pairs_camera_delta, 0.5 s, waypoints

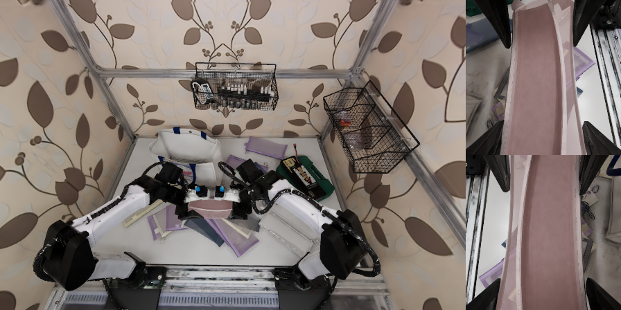R -7 200 786, -56 52 64, 1 -77 64, 84. L -123 200 785, 70 47 54, -2 77 -64, 79. Camera 896, -1 -63 -78

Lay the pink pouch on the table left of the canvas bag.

R: position x=+1 y=+0 z=+1 rotation rx=+0.2 ry=+0.3 rz=-0.1 grip=+10 | L: position x=+1 y=+0 z=-1 rotation rx=+0.0 ry=+0.4 rz=-0.2 grip=-19
